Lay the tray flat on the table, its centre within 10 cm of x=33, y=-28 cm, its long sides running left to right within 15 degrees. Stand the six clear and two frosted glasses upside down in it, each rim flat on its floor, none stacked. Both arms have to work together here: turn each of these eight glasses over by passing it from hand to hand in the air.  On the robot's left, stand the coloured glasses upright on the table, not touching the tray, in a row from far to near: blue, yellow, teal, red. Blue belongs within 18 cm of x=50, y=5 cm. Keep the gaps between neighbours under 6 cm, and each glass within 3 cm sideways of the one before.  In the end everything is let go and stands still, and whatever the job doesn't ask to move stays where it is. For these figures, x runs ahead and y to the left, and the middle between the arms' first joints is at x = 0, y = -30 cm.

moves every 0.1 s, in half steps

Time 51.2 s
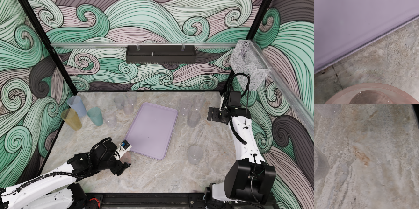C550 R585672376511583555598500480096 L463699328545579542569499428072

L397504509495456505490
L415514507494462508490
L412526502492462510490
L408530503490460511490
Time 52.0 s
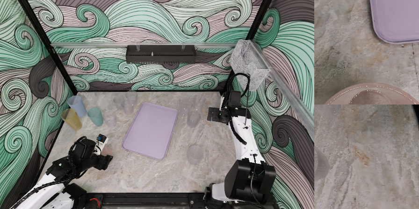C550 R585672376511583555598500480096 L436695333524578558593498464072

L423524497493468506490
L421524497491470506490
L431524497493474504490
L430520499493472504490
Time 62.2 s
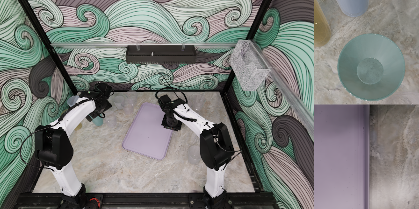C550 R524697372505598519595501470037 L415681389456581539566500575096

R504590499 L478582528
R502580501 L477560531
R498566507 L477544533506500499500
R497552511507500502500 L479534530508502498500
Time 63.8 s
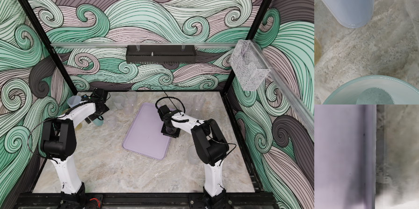C550 R523716373505598520595502470037 L405697397453580538565503576096

R508516492 L505500511504502493500
R508516490 L505500511504502493500
R506512492 L502500510502502493500
R503506497 L501500506
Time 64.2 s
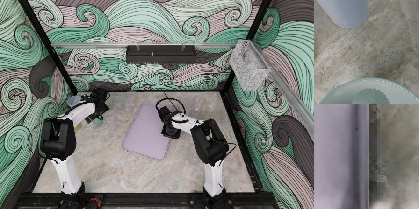C550 R524718372505598519595501470037 L406696398455581539566500575096

hold
hold
hold
hold
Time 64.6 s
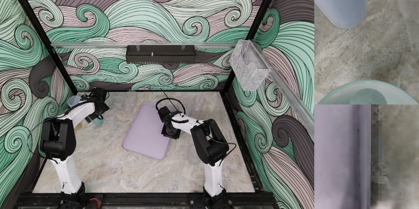C550 R524718372505598519595501470037 L406696399457581539566499575096

hold
R502500500500500500463 L500500498500500502467
R500500500500500500463 L500500498500500502467
R500500500500500500485 L500502498500500500482
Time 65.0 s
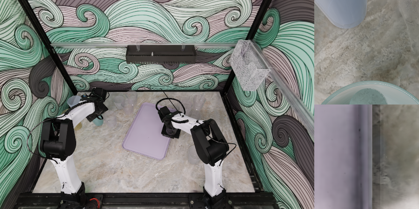C550 R524718373504598519595502469006 L406696399457581539566499575078

R501500498500500498494 L500502498500500500486
R503500497500500498494 L500500498500500500486
R503500497500500498494 L500502498500500500486
R503498497 L500498498
R505494497 L500494498
R512490489500494498494 L500486498
R516484483500490498494 L500476498
R525480469500480498494 L499460496
R532476457499468496494 L499444496
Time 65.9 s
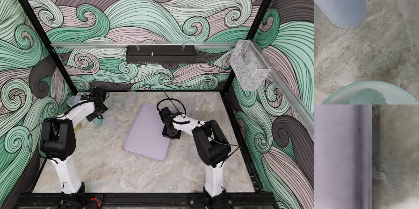C550 R525718370503598520596503472006 L406695399456581539566499575078

R534474454501458496494 L498428492
R529474458501450496494 L496418484502502501490
R513478470501444496494 L490410469500506502490
R499482482501438496494 L486402460502508500490
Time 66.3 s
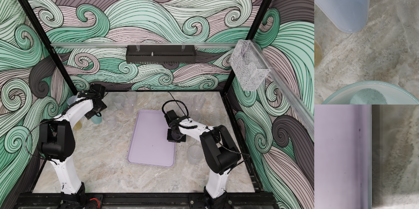C550 R530716365500598520600502491006 L405688397457581539567501574078

R485486498501436498494 L481398451504510499490
R477486506501434498494 L478400446504510499490
R469486516501434498495 L473412435502514500490
R464486528503434497495 L471430427500516500490
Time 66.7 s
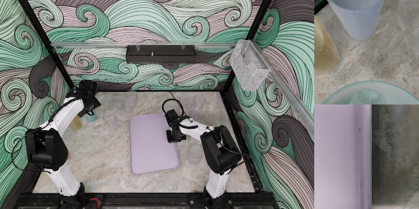C550 R527716365495598519599502514006 L402676392459580543570498571078

R457486542503434497495 L466450422498520500490
R454488547503434497495 L462460425496522501490
R454488547503436497495 L460470432498524500490
R454488547503436497495 L457478437500524500490
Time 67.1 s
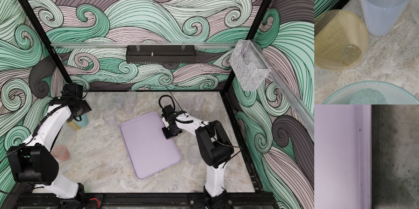C550 R520716372489598516590503544006 L394671379462581544576500565078

R454488545503434495495 L453492446500526502490
R454488545505434495495 L452498456504526501490
R453488543505434497495 L451508471506528500490
R452488539505434497495 L451514479508528500490
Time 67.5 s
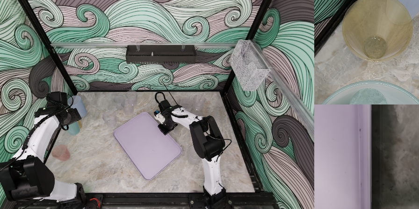C550 R513716380484598513575503566005 L384675369466584544581502559078

R452488537505434497495 L454518489511528501490
R449488536505432497495 L457520494513528503490
R449486534505432497495 L464522503515526502490
R450486529505432497495 L469520508516524504490
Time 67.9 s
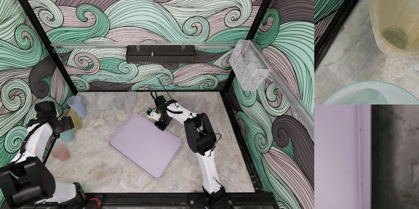C550 R506716386481598508554504584005 L376684364472585545586502552078

R451486525507434496495 L477518516517520504490
R452488520505434497495 L482518519517516504490
R453488518506434499495 L489518521517512504490
R456490515506438499495 L493518522516510504490
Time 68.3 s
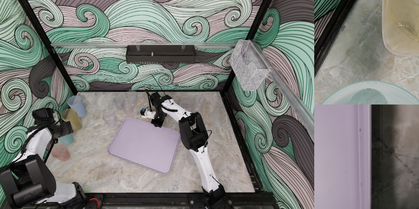C550 R499715390480598503530503595005 L373691363474584547588501547078

R469492508506450499495 L496510524513508503490
R474494504506456499495 L496506524513506503490
R476494504506462499495 L495504522513504503490
R477496506508466498495 L496508517511502501490
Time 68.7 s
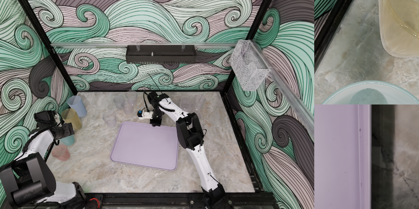C550 R496716390480598499514504599005 L373694363474583549589501545078

R481496507508474498495 L496504516511502501490
R483500506508478500495 L496502516511502501490
R486502510508482500495 L498502515508502500490
R488504511508484500495 L498502515508502500490
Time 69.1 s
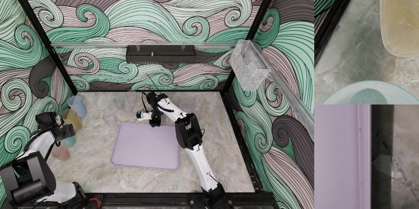C550 R495717389480598497508505600005 L373696364474583550589501545078

R489506513510484499495 L498500515508502500490
R487506516510486499495 L497502513508502500490
R488502517512486499495 L499502511508502500490
R488502517512488499495 L501500510506502499490
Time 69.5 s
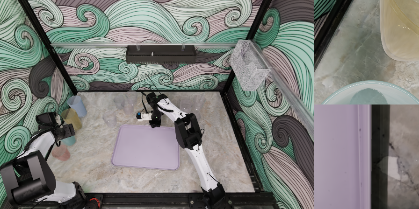C550 R495718388480598495507506600005 L372697365473581552589501545078

R488500519513488501495 L500500508
R486498520513488501495 L501502506
R486498520513488501495 L501500506
R486498520513488501495 L501500506
R488498519513490501495 L501500506
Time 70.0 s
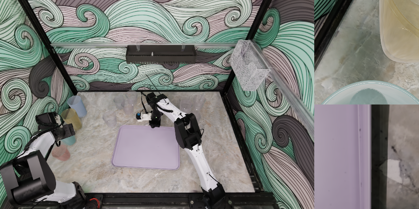C550 R494718388480598495505506600005 L372697365474581552589500545078

R491498521513492501495 L501500504
R495498520511494501495 L501500504
R497498519509498502495
R498498517508498500495
